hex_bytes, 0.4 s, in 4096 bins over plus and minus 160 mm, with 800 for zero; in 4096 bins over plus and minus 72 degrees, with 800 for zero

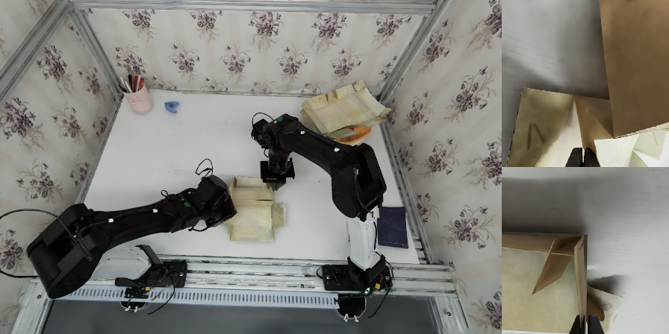R 83 762 380, -1 97 -23, 100 1 1, 2. L -51 796 307, 51 82 28, 78 -57 26, 0. Camera 832, 1 86 51, 100 -1 0

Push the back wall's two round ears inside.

800800800800800800FE77F18107B28057FD802FFF
